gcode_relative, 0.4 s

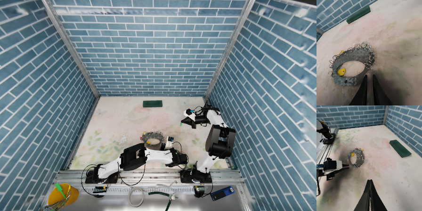R 322 -239 177, 18 86 -47, 98 -21 -1, 2. L 210 -100 28, 83 21 -52, -1 -92 -38, 13. Camera -131 -50 894, 65 -1 -76, -1 -100 1

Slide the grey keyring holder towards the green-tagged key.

T1 G91 G1 X0.0 Y0.0 Z0.0 A0.0 B0.0 C0.0 S0.4
T2 G91 G1 X-0.7 Y0.1 Z0.0 A0.2 B0.2 C-0.3 S13.7
